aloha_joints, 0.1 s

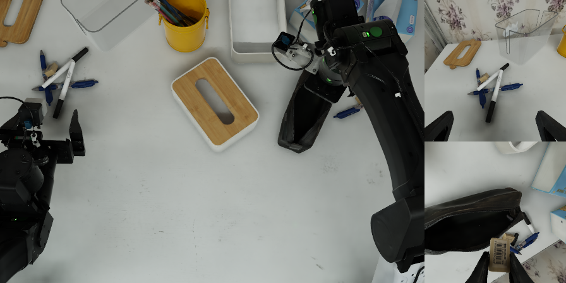R joints 13 125 116 -73 12 -46, 454 -236 130, 20 -17 -96, 82 -52 26, 20. L joints -2 85 22 42 -5 6, 383 304 107, 93 5 -37, 0 -99 -13, 89. Camera 153 6 868, 23 -2 -97, 0 -100 2
[-0.033, 1.485, 0.377, 0.731, -0.083, 0.103, 1.00, 0.220, 2.186, 2.030, -1.267, 0.213, -0.796, 0.23]

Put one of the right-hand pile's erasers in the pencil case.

[-0.033, 1.485, 0.377, 0.731, -0.083, 0.103, 1.00, 0.274, 2.201, 1.990, -1.242, 0.329, -0.937, 0.07]
